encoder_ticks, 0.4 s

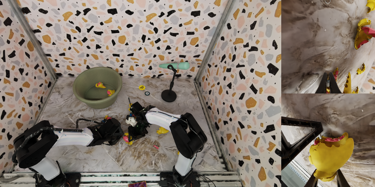R joints 38 99 61 -48 -27 11, 197 -56 53, -22 41 -89, 41 -79 -46, 31. L joints -53 94 41 0 -4 -90, 238 8 28, 43 -44 -79, 48 -63 61, 4. Camera -161 -72 876, 65 -4 -76, -2 -100 3
2477,3171,2747,1501,1737,2175,31,1449,3119,2520,2050,2003,1019,4

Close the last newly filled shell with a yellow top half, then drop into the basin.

2489,3212,2749,1524,1733,2171,0,1449,3119,2520,2049,2003,1019,0
